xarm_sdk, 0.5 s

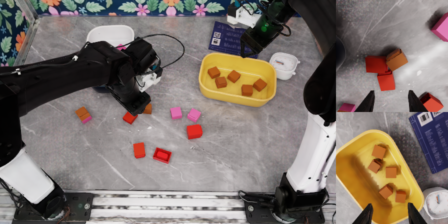R 421 -236 160, 15 17 -97, 72 -69 -1, 49. L 276 101 76, 15 -6 -99, -69 -72 -7, 49. Camera -90 -6 701, 48 1 -88, 1 -100 -1
right.set_servo_cartesian([420.9, -235.5, 160.2, -179.3, -12.9, 46.2])
right.set_gripper_position(439)
left.set_servo_cartesian([275.9, 101.5, 75.9, -176.1, -8.6, -44.3])
left.set_gripper_position(435)

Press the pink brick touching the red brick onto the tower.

right.set_servo_cartesian([420.9, -235.5, 159.9, -179.2, -12.9, 46.2])
right.set_gripper_position(448)
left.set_servo_cartesian([275.6, -4.6, 71.4, -179.7, -6.0, -96.1])
left.set_gripper_position(444)
